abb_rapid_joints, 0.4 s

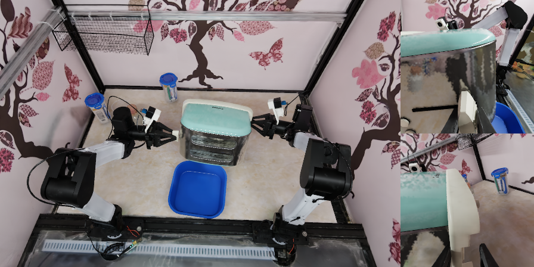R joints -11 97 51 14 -84 -10, 373 -208 201, 29 96 -6, 88 -29 -38, 32. L joints -8 88 40 40 85 -6, 279 93 228, -6 -100 -2, -97 5 25, 20. Camera -170 -23 890, 57 2 -82, 3 -100 -1
T_ROB_R: MoveAbsJ [-11.3,97.4,51.4,13.8,-83.7,-9.8], vmax, fine, tool0;
T_ROB_R: g_MoveTo 31.8;
T_ROB_L: MoveAbsJ [-7.7,88.3,39.5,40.0,84.7,-5.8], vmax, fine, tool0;
T_ROB_L: g_MoveTo 20.4;

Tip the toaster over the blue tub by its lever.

T_ROB_R: MoveAbsJ [-10.8,96.0,53.1,12.4,-86.8,-9.8], vmax, fine, tool0;
T_ROB_R: g_MoveTo 0.0;
T_ROB_L: MoveAbsJ [-7.6,88.6,39.8,36.7,85.4,-9.4], vmax, fine, tool0;
T_ROB_L: g_MoveTo 0.0;
